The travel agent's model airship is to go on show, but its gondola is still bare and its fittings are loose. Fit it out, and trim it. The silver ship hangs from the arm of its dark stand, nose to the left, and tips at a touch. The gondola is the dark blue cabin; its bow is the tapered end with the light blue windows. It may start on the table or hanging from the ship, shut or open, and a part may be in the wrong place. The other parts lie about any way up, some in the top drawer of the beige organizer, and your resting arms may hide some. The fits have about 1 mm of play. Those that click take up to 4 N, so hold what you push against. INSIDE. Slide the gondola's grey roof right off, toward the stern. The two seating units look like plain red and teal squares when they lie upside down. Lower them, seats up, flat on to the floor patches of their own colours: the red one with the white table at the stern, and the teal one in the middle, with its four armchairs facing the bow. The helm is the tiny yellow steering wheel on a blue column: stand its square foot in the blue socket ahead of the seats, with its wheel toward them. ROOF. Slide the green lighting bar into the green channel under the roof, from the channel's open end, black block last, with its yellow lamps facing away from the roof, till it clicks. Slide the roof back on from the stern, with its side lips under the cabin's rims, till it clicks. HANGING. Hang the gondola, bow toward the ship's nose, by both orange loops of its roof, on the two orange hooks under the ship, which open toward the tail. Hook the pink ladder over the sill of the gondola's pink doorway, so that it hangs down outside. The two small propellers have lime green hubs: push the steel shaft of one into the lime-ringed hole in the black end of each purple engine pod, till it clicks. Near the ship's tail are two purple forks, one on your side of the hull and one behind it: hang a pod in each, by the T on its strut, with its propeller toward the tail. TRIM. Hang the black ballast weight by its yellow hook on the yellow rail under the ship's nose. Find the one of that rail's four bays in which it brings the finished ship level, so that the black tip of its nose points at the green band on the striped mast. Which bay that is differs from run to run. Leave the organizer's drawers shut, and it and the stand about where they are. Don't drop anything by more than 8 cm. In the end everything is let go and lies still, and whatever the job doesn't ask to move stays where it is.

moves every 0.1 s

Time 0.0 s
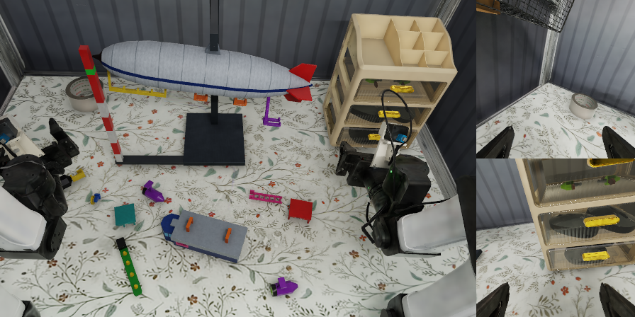C551 R577649382499522598599513498088 L406640375455493589588482543088

R513483508499500498485
R526465516498499495484
R537447523498499493491
R536443524497497492500
R531458521491495492500
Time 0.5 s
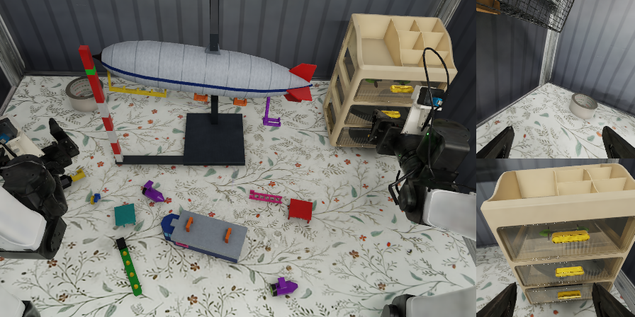C551 R589630389504517599600507495073 L406640375455493589588482543088

R529469519488494493500
R516485511489494495500
R504499504491495498500
R495515499492495500500
R495514499494496500500
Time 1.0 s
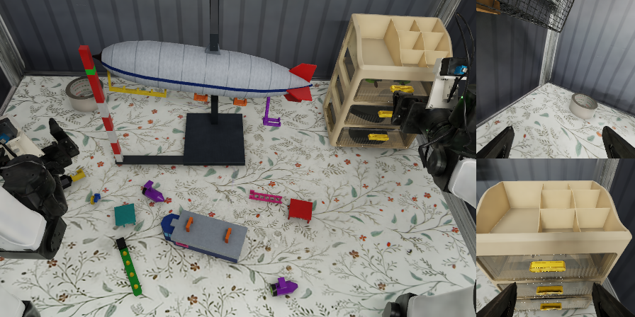C551 R597621394503524597600501497073 L406640375455493589588482543088

R497507500497497500500
R497504500
R498501501
hold
R500498501
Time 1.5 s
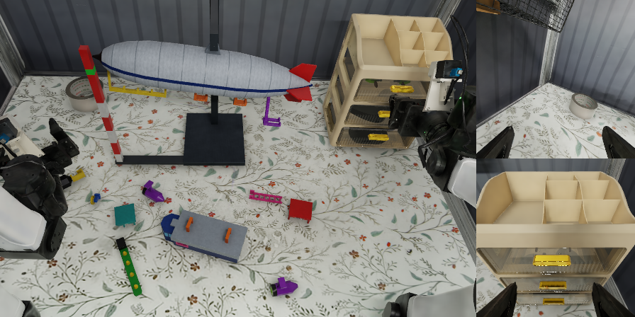C551 R596624393500528596600501500073 L406640375455493589588482543088

R501497501
R501496501
R501496501
R501496501
R501497501
R501498500
hold
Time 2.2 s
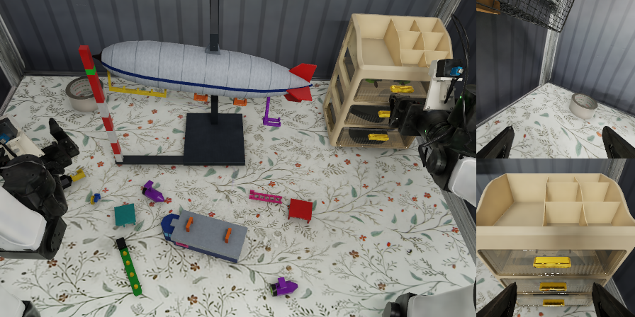C551 R596623394499527596600501500073 L406640375455493589588483543088

hold
R500501506
R500502512
R499503516
R499500515501502499500
R498497512
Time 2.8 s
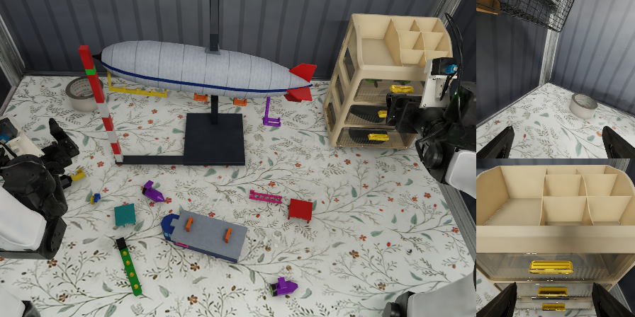C551 R596626397499529596600502501073 L406640375455493589588483543088

R499495509503502499500
R501496508503502499500
R500497509
R499497510
R499497511
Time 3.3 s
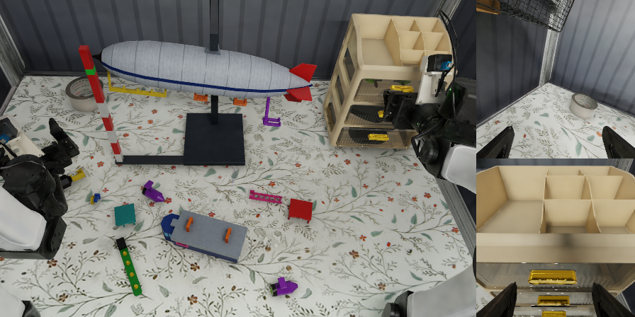C551 R595626401499529596600501501073 L406640375455493589588483543088

R500496508
R500496505
R500496502
R500496502
R500496502
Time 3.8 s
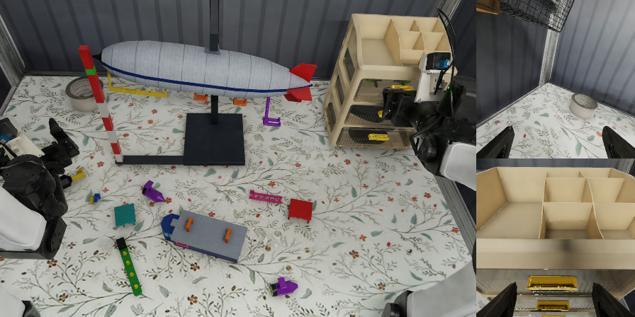C551 R595626402500528596600500500073 L406640375455493589588483543088

R500497501
hold
hold
hold
hold
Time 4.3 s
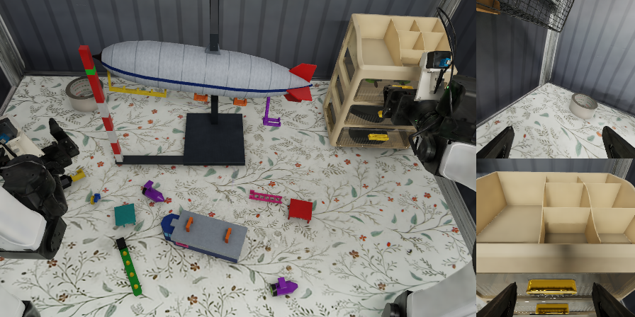C551 R596625402501527596600500499073 L406640375455493589588483543088

hold
R498502501
R498503502499501501500
R498503503
R499503503498501501500
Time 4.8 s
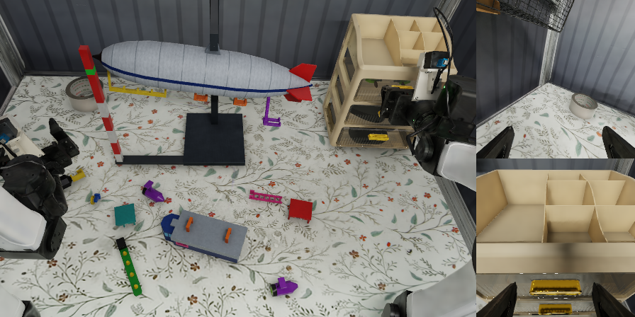C551 R595626403501527596600501499073 L406640375455493589588483543088

R500501502
hold
R500502500
R501503500
R500503500
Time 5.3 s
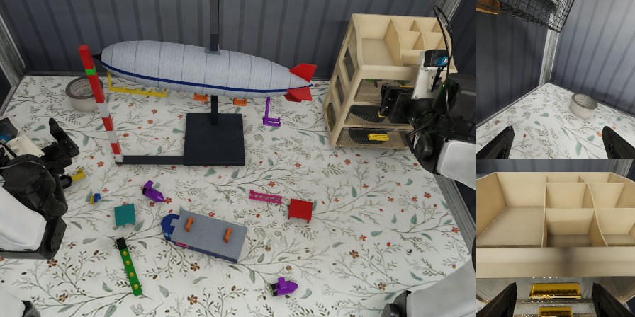C551 R595625403501527596600501498073 L406640375455493589588483543088

R500503500
R500504499
R500503500
R500502500
hold
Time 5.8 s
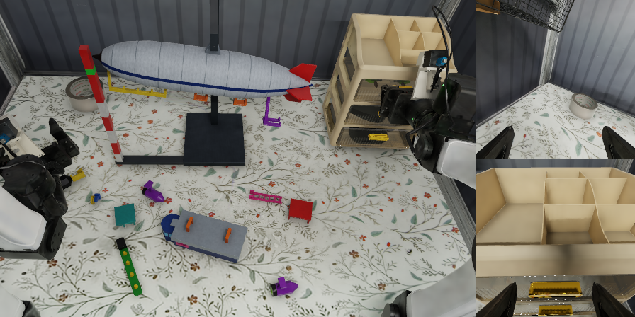C551 R595626403501528596600501498073 L406640375455493589588483543088

hold
hold
hold
R500499500500500500468
R500499500500500500468
R500499500500500500483
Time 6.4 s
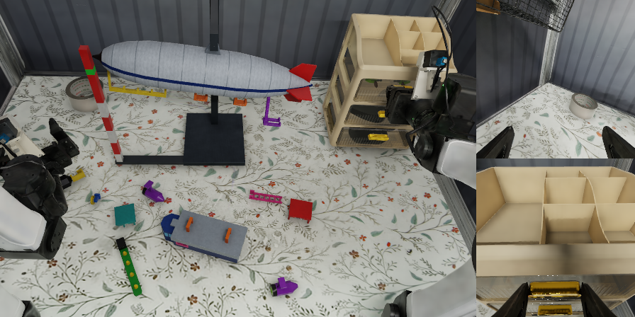C551 R595626403501529596600501498050 L406640375455493589588483543088

R500499500500499500491
R500499500500499500491
R500499500500500500491
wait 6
R500499490
R500499481
R499500471
R497500465
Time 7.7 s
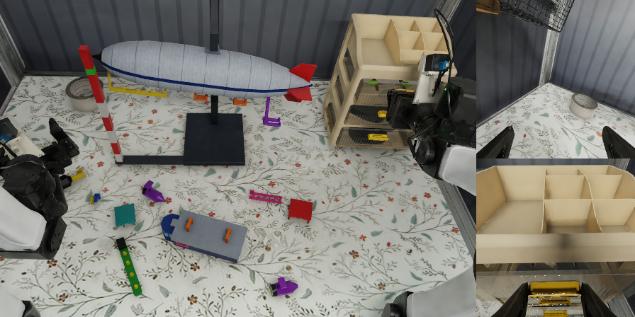C551 R595626399502529596600501498050 L406640375455493589588483543088

R498500465
R498499467
R498499467
R498499467
R499499476
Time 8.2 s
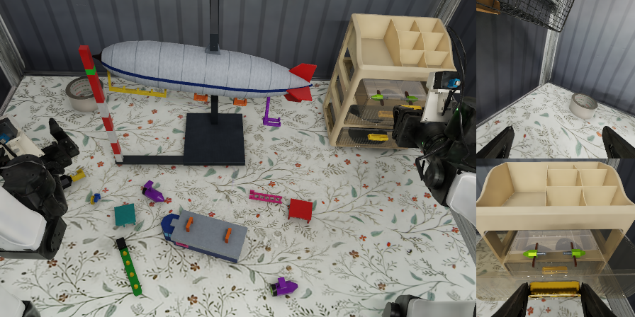C551 R594626387502530595600501498050 L406640375455493589588483543088

R499499479
R499499480
R499499478
R499499484
R499498487
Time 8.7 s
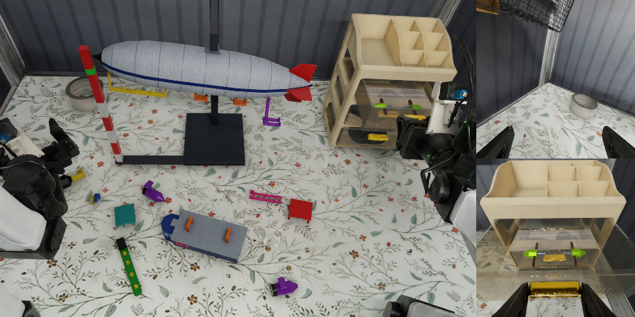C551 R594626381502530595600501498050 L406640375455493589588483543088

R499498488
R499499487
R499498487
R499498487
R499498487
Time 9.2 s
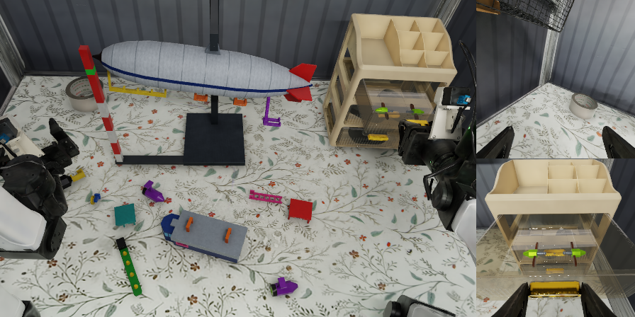C551 R594626377502531595600501498050 L406640375455493589588483543088

R499498490
R499498493
R500498496
R500498496503499499490
R500498497503499499490
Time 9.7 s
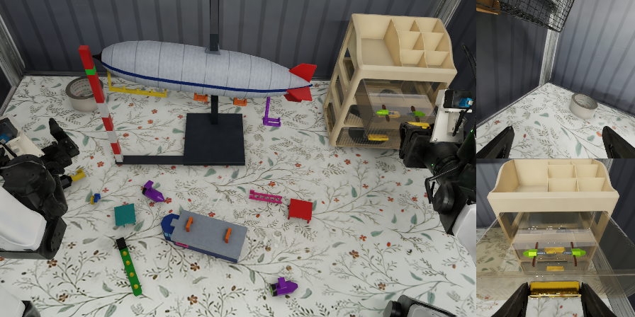C551 R594626375502531595600501498050 L406640375455493589588483543088

R499498497503499499490
R499498498
R499498498
R499498499
R499497500
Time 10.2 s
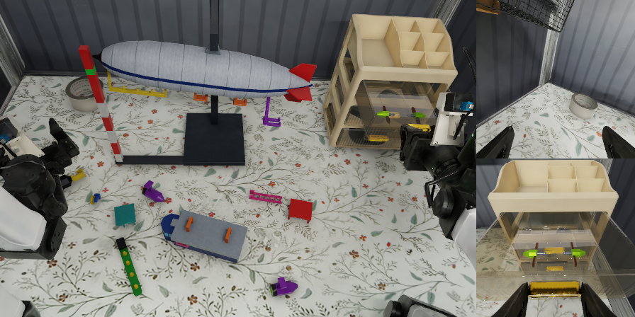C551 R594626375502529596600501498050 L406640375455493589588483543088

R499497501
R499498501
R499498501
hold
hold
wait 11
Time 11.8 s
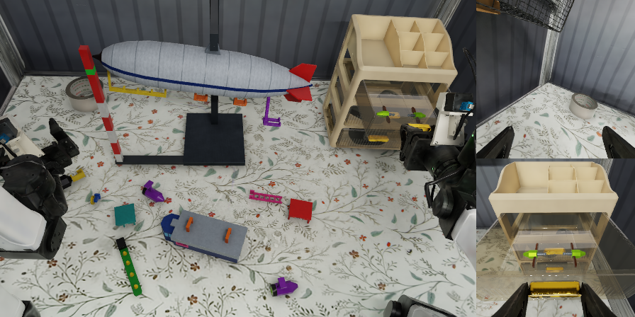C551 R594626375501529596600501498050 L406640375455493589588483543088

R501499500500500500522
R501498500500500500521
R500500500499500500515
R501506499497501501500
R501508499496501501500
